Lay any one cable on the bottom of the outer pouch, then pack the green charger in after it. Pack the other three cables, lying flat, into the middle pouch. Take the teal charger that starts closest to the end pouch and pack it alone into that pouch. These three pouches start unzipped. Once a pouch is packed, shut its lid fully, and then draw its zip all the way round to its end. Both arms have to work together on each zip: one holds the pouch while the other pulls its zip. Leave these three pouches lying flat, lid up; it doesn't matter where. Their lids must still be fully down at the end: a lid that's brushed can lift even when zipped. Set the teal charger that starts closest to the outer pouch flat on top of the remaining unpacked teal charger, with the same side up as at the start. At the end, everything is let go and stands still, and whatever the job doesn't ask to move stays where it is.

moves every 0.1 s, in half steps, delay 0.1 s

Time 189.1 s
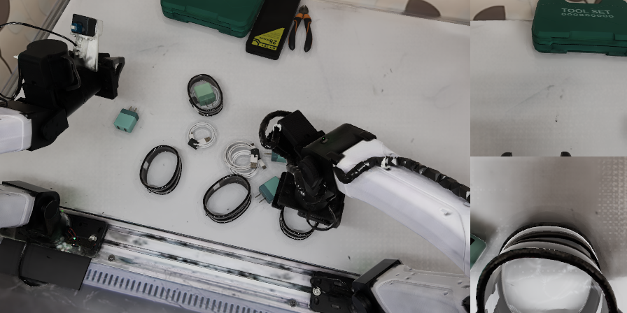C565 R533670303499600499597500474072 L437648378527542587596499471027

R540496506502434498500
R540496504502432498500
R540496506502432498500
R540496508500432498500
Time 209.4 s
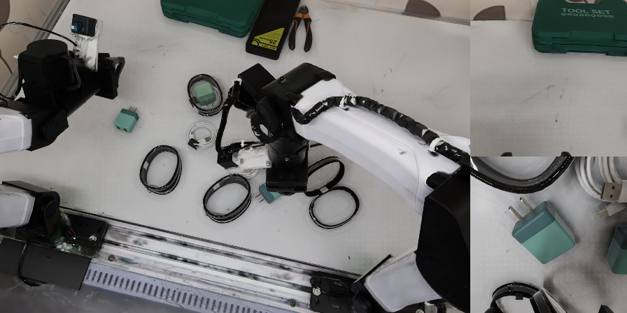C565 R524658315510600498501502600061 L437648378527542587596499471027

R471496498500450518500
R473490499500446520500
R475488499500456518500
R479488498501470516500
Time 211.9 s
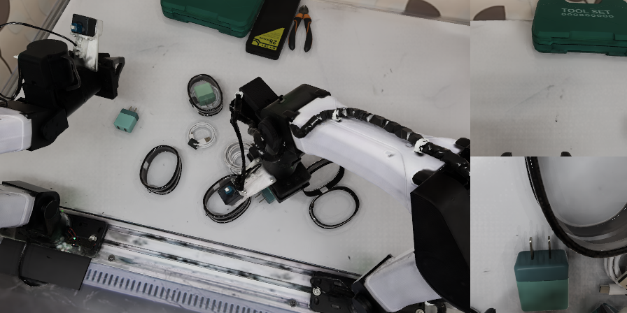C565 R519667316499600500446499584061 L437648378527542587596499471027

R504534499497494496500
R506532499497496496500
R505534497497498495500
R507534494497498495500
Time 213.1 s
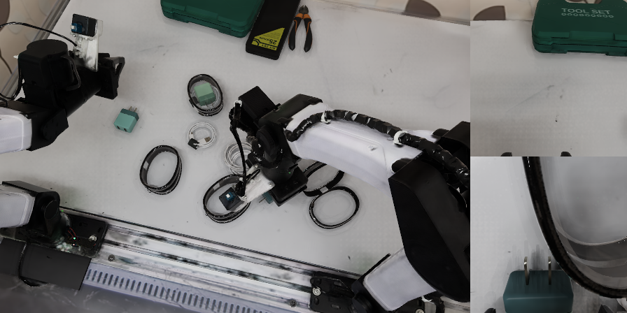C565 R518673316499600500444500583061 L437648378527542587596499471027

R506504499
hold
hold
hold
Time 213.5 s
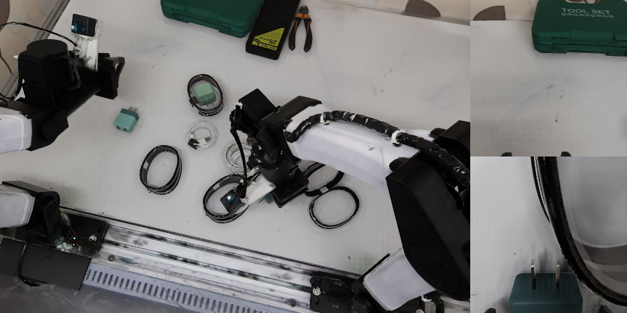C565 R519674316500600499444501583061 L437648378527542587596499471027

hold
hold
hold
R500500500498500500468
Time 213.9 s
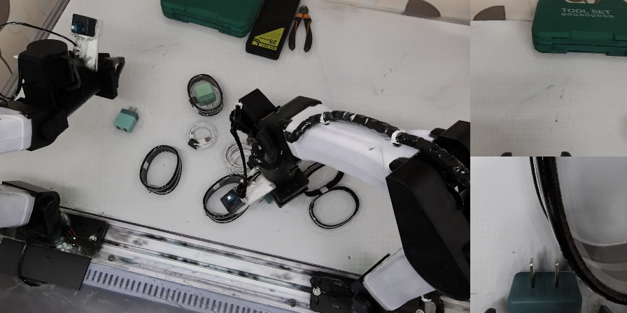C565 R519674316500600500444500583061 L437648378527542587596499471027

R500498500498500500468
R500498500500500500483
R498498498500500500493
R500498498500500500493
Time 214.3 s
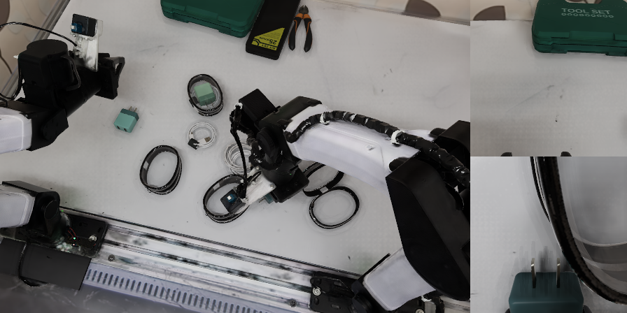C565 R519674316500600500444501583037 L437648378527542587596499471027

R500498500500500500493
R500472500
R500446500
R504400499
R504362501
R523346491
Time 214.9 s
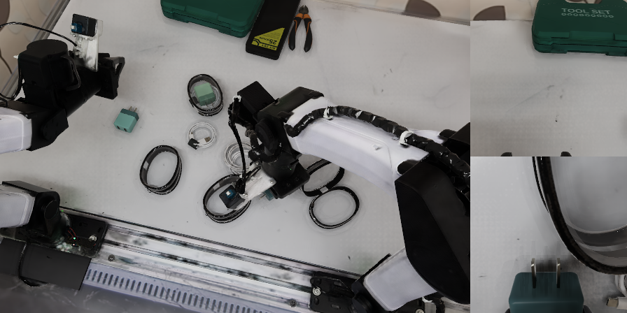C565 R519667316501600499444501583037 L437648378527542587596499471027

R545350478
R578400463493500495490
R595442458491498494490
R603472456491496494490
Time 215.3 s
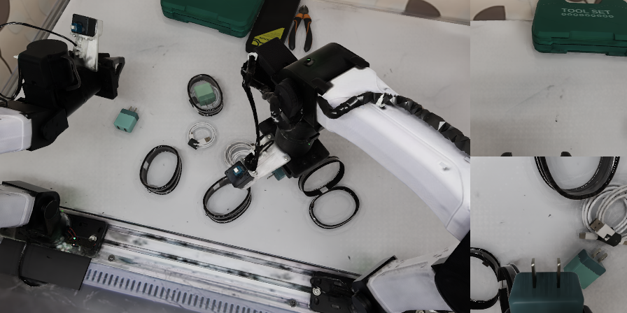C565 R526645317498600503446497584037 L437648378527542587596499471027

R574486464493494495490
R569494467495492497490
R572500471498492498490
R581502469498492498490
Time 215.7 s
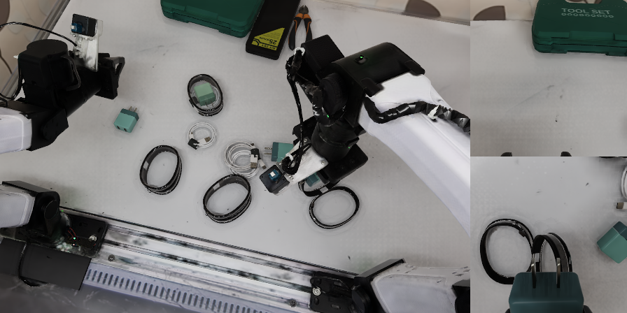C565 R538645313500600500446500584037 L437648378527542587596499471027

R566498474498492498490
R545512480500490498490
R529526484498490498490
R526532486500492500490
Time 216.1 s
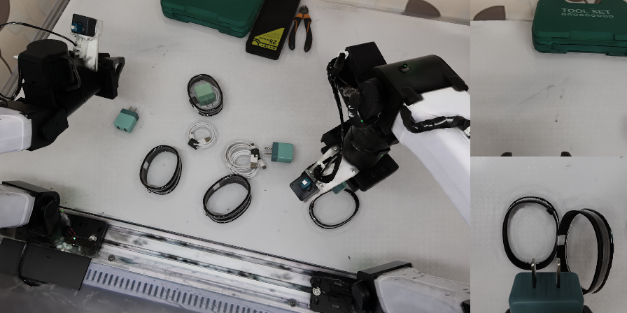C565 R546646310500600498446501584037 L437648378527542587596499471027

R520526498504494501490
R515518505508494500490
R511514506508494500490
R511512506508496500490
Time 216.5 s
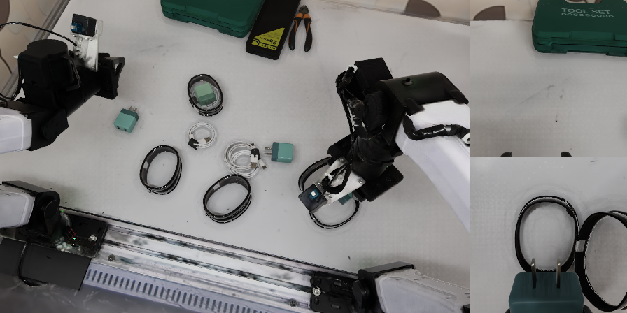C565 R550651308500600496445503583037 L437648378527542587596499471027

R511510504506498501490
R513510503506498501490
R511510504506498501490
R509506502506498501490
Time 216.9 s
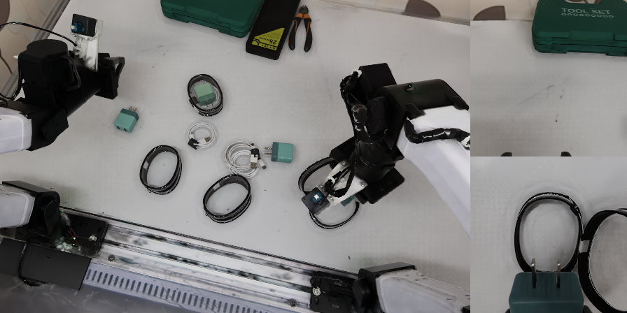C565 R551654308500600497445503583037 L437648378527542587596499471027

R505500503506496501490
R503498504506498501490
R503496504
R502498502
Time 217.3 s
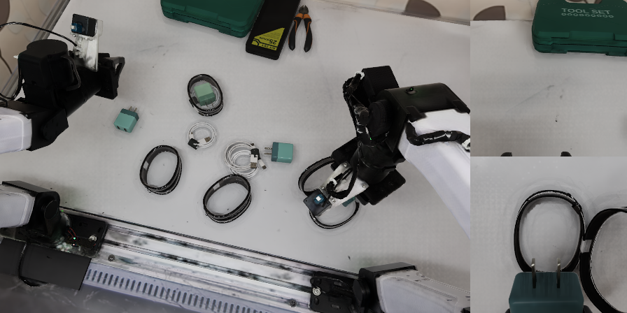C565 R552654308500600497444502583037 L437648378527542587596499471027

R502496502
hold
hold
hold
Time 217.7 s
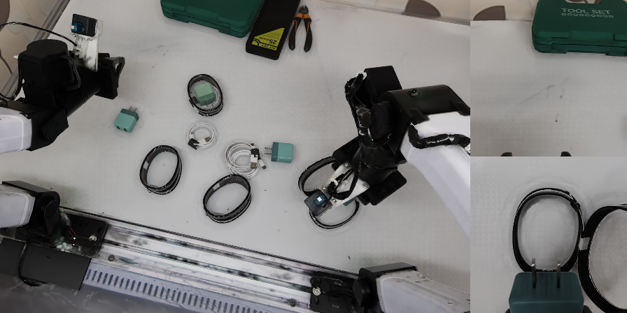C565 R552654308500600499444500583037 L437648378527542587596499471027

hold
hold
R496522499500504500490
R489544496500506500490
R487560495500510500490
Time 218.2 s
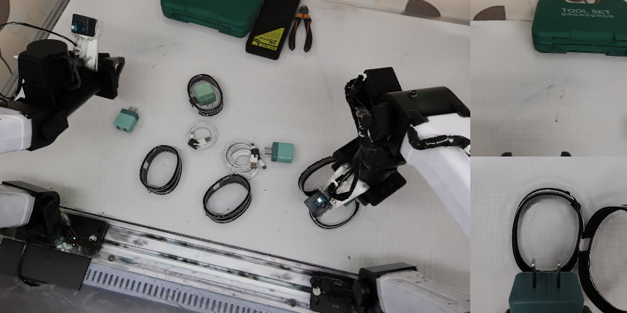C565 R552657307500600498444501583037 L437648378527542587596499471027

R486558503502510500490
R486548511504510499490
R487538515504508499490
R490532512504508499490
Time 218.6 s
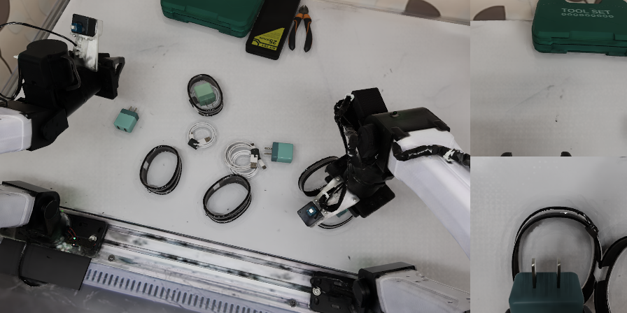C565 R551665306500600498447502585037 L437648378527542587596499471027

R492528510504506501490
R493526508
R493524506
R493518506
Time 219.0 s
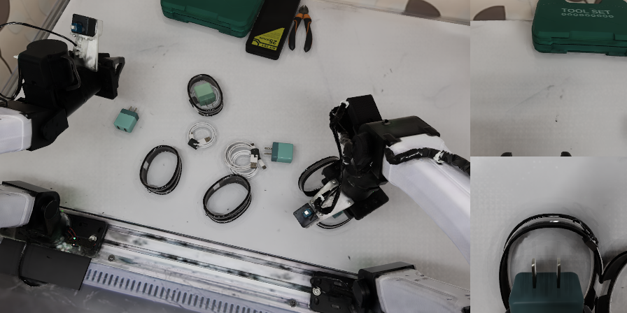C565 R551669307500600500448500586037 L437648378527542587596499471027

R493518504
R495518503
R494520501
R494516501
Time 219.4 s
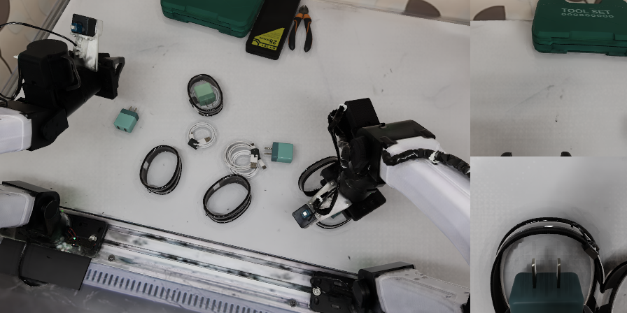C565 R550671307500600500448500586037 L437648378527542587596499471027

R494510501
R494506501
R494504499
R495504497
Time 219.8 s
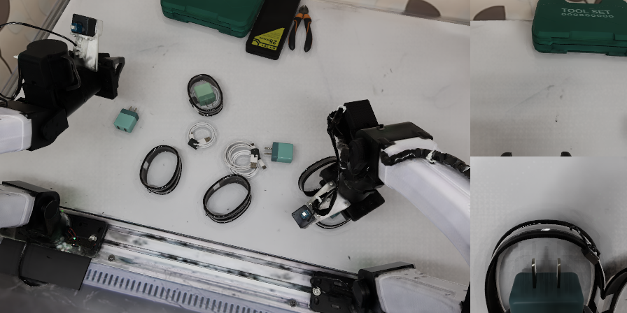C565 R550672308500600501448499586037 L437648378527542587596499471027

R495504497
R496504499
R498504498
hold
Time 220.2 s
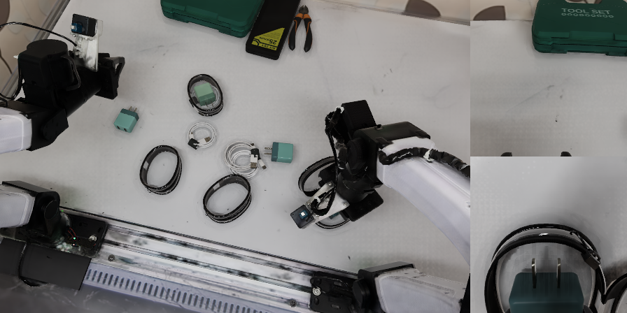C565 R550673307500600500449500586037 L437648378527542587596499471027

hold
hold
R498500500500500500514
R500500500500500500510
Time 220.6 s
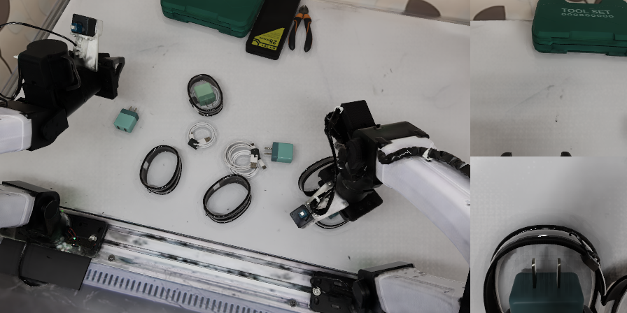C565 R550673307500600500449500586039 L437648378527542587596499471027

R500500500500500500507
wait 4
R500478500
R500456500
R501426496
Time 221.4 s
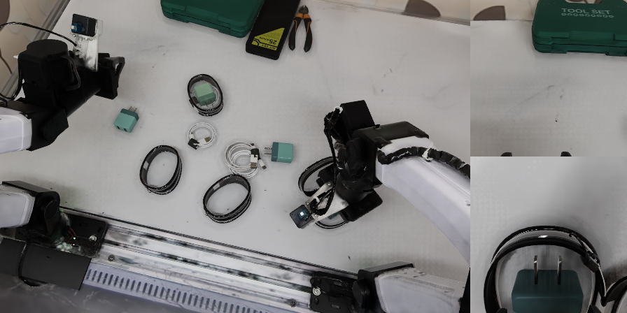C565 R550672307500600499449501586047 L437648378527542587596499471027

R503400493
R501392494495500497483
R498396492487500495483
R486418511478502490461
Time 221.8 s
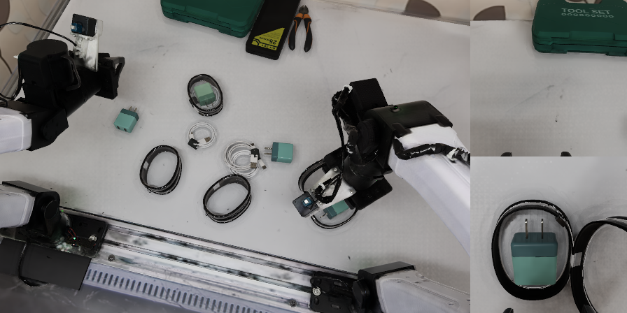C565 R549658310499600503449497586035 L437648378527542587596499471027

R477440525473502487469
R480466523475502487488
R479478529474502485500
R477484537474502483500
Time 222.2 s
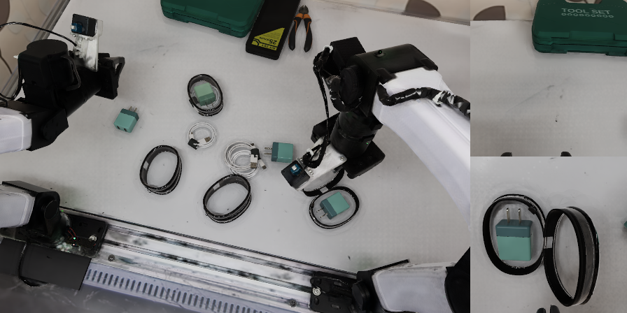C565 R544650317503600493449507586000 L437648378527542587596499471027

R474486542476502483500
R475504544471502479500
R478512539464502477500
R484512530467502478500
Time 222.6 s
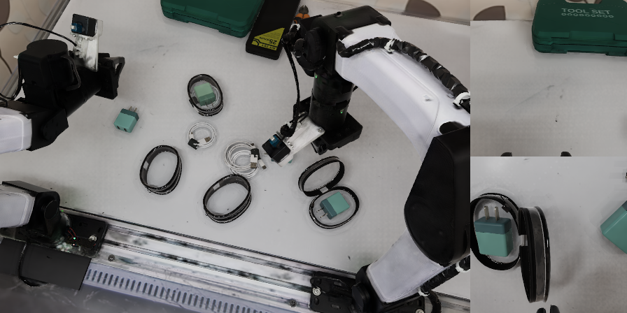C565 R538651328511597480450523583000 L437648378527542587596499471027

R491526516476502485500
R500532498485502489500
R511532483492500491500
R517538474494500493500
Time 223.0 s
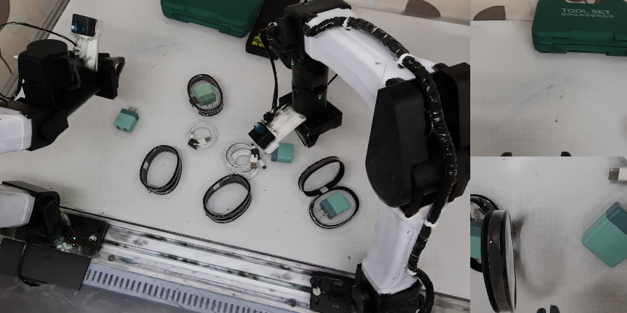C565 R536657331515595472452532582000 L437648378527542587596499471027

R527526455495500495500
R532506450
R538480445506498501500
R541468442508498500500
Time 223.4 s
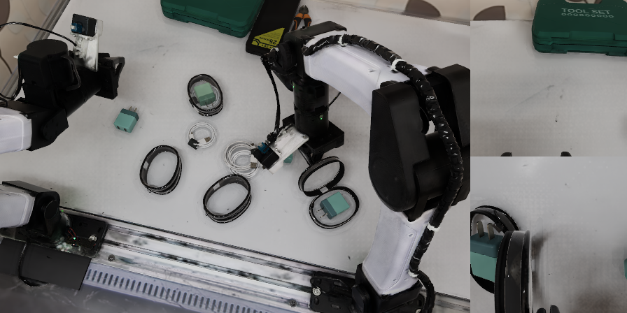C565 R539662322517593467453537580000 L437648378527542587596499471027

R545472442506498501500
R547482441
R543496444504496501500
R538504449509496502500
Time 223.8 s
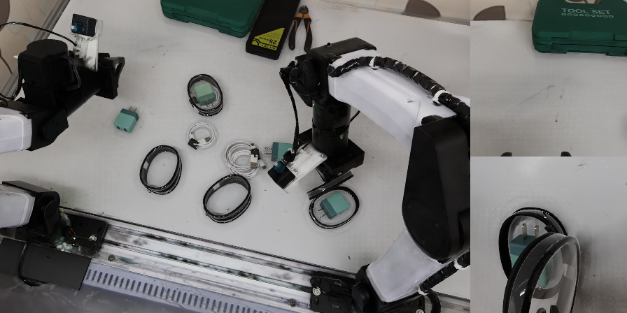C565 R546660312516594469454535582000 L437648378527542587596499471027

R532512459511496504500
R528520468513494505500
R523526481515494505500
R518530488516494507500
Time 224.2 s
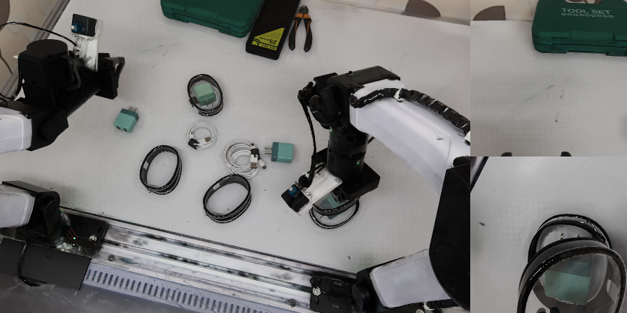C565 R550663304514595473453530583000 L437648378527542587596499471027

R511526502516496507500
R506524509516496507500
R502516512513496505500
R502512508509496504500
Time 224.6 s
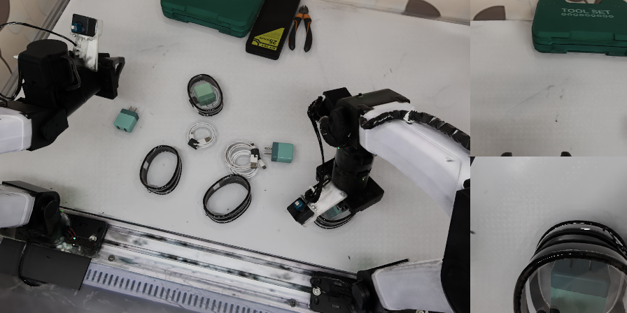C565 R551668303512597479452524584000 L437648378527542587596499471027

R502504508507496503500
R502504508
R502494508
R501484506
R501462506
R501442506
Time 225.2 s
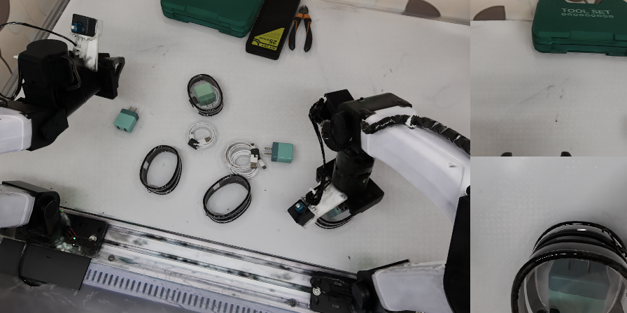C565 R551667303511597480451523584000 L437648378527542587596499471027

R503430514
R507430515
R513446516494498501540
R515462515490498502540
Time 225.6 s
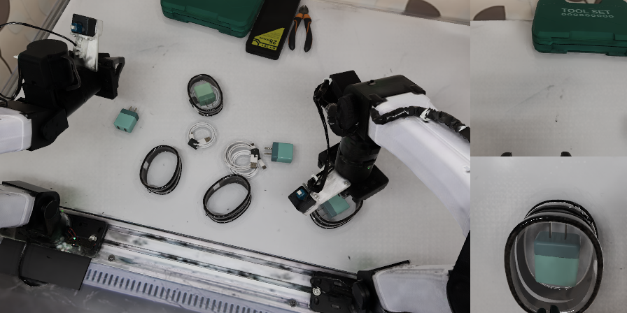C565 R551658309510599486451517586014 L437648378527542587596499471027

R515476511488498501540
R510482508490496502540
R508482507492496502540
R508482507495496503528
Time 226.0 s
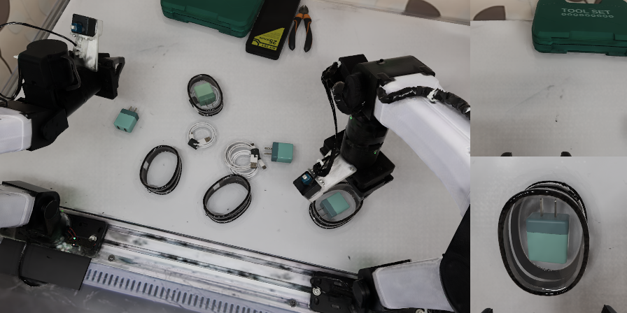C565 R552656312509598484452519586082 L437648378527542587596499471027

R508482509495496503512
R506482509495496503505
R506484507493496504500
R502486502492496512500
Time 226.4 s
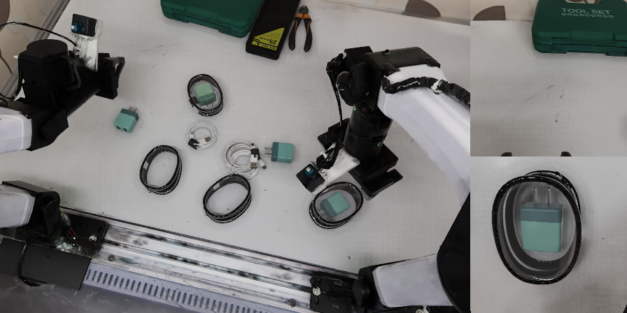C565 R553655315509598484451518585093 L437648378527542587596499471027

R501488496490496520500
R498488492492496518500
R496490493492496512500
R494490491493494508500
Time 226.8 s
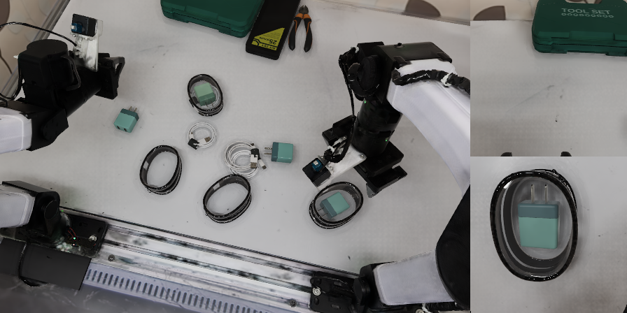C565 R554655315503598482451517585093 L437648378527542587596499471027

R496490493493496506500
R496490493495496505500
R498490492495498503500
R499492494
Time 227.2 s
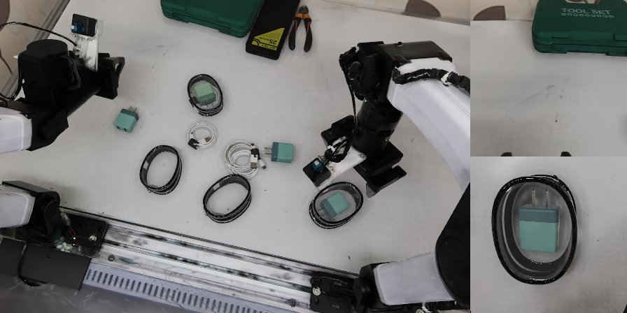C565 R553654315501598481449517584093 L437648378527542587596499471027

R501494494
R501498496
hold
hold
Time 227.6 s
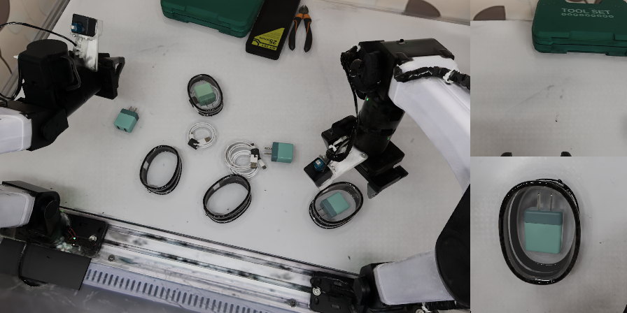C565 R553653314500598479448518584093 L437648378527542587596499471027

hold
hold
R495520497488504502500
R490540490479508506500
R487558484471512508500
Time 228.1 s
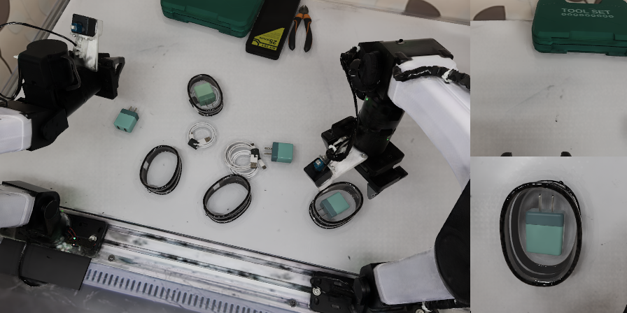C565 R553656314499597474449522583093 L437648378527542587596499471028

R486562481473514508500
R485560479479512506500
R489542486489510504500
R490536492495508503500
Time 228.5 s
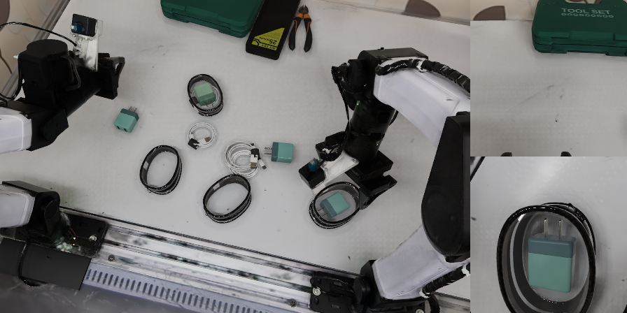C565 R551664310495592460451532581093 L437648378527542587596499471028

R492534493498506500500
R494536489498506500500
R496534489
R496528493
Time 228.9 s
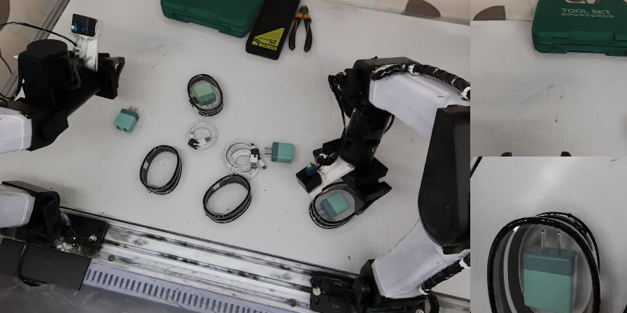C565 R551667309493591459452533581093 L437648378527542587596499471028

R495526495
R494526493
R496528491
R496526491
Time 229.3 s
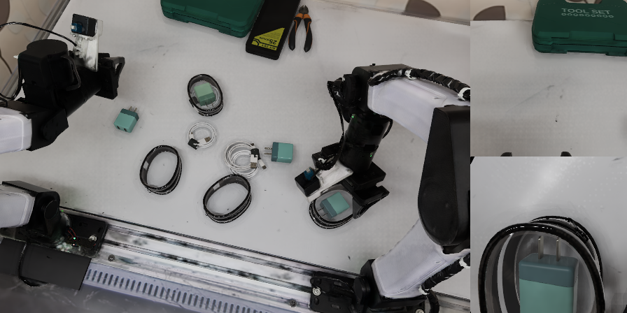C565 R550670308493591460453533582093 L437648378527542587596499471028

R496520493
R497514496
R497512496
R497510496
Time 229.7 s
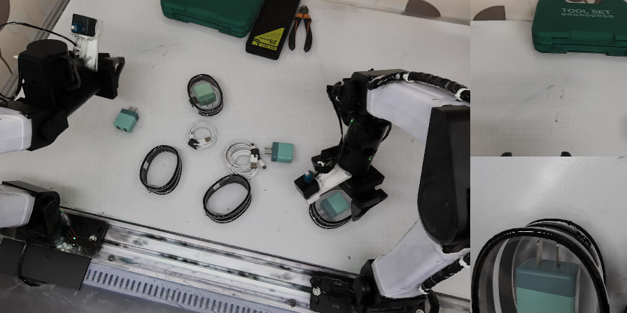C565 R550671308493591460453532582093 L437648378527542587596499471028

R497510495
R499508494
R497506496
hold
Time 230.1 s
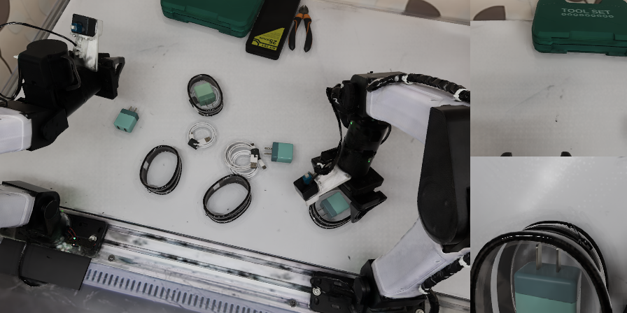C565 R550672308493591460454533583093 L437648378527542587596499471028

hold
hold
R498500500498500500474 L520500488502514498500
R500500500498500500474 L537502474503528495500
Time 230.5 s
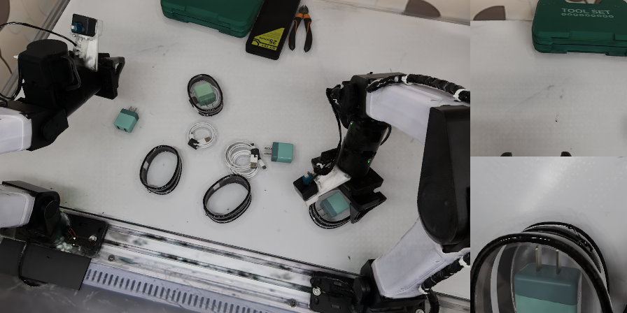C565 R550672307493591460455533583081 L437648378527542586596499471028

R498478502500500500486 L555502460505542493500
R497456505500500500491 L567502451507550492500
R482436520500498502491 L570498453509550492500
R466422532500498502491 L568496455509550492500
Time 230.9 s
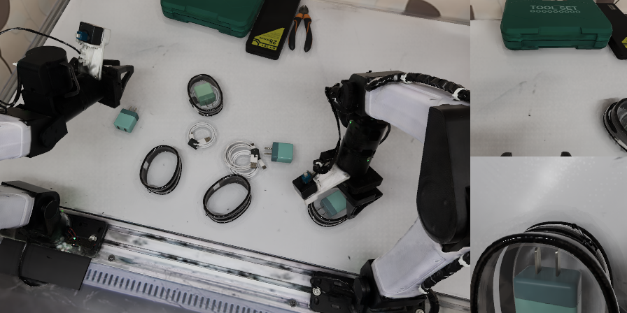C565 R550671309493591460455533583077 L443649373542541581590495456028

R463426528 L557494461509544492500
R454440526493500508490 L557494461509542492500
R450454527490500510490 L557498459509542494500
R448462533492498510490 L555502458507542494500
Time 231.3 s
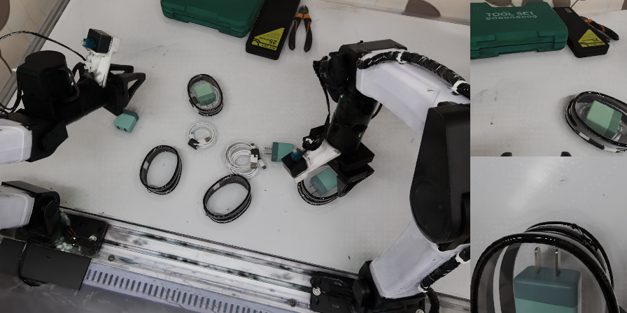C565 R542662318491593463452528583077 L452648368560536571578493438028

R443462541495498513490 L555502458507542494500
R442460543497498513490 L556500456507544492500
R443462541497498513490 L554502456509542492500
R441462541497496515490 L554502454509542492500
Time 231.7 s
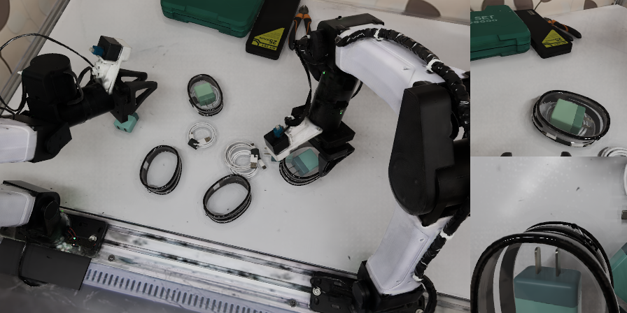C565 R533659327486593465448524582077 L459649363573533560565491425028

R441460541497496517490 L554500454509542492500
R443462541497496517490 L552496454509542494500
R461470520498494521490 L557494451511546492500
R482476500499492523490 L562494446510550490500
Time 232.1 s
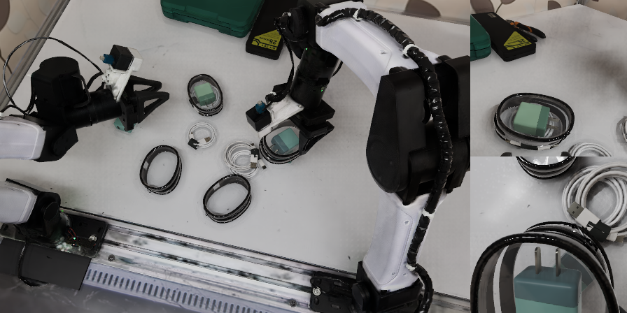C565 R523656336480592466444517581077 L465650357584529546550490414028

R496480489496492519490 L568494443512556489500
R499484488497494513490 L570488444514558487500
R502484491498496509490 L570480446517558484500
R504484491497498507490 L570478444517558484500
